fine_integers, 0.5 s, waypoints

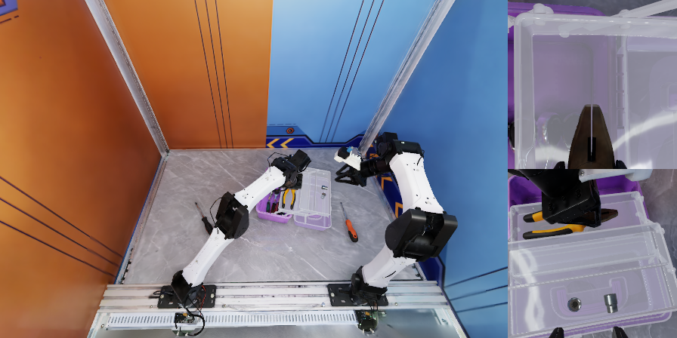R 351 -263 252, 27 62 -73, 92 -39 1, 30. L 423 -106 106, 40 -22 -89, -24 -96 13, 30. Camera -142 63 873, 65 0 -76, -1 -100 -1
35079,-26257,25218,-21676,-14415,-8592,2986,42337,-10639,10618,28712,-3137,6442,2953

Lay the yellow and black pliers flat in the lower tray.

35066,-26250,25245,-21673,-14424,-8614,3020,42002,-10509,10673,28797,-3163,6272,0
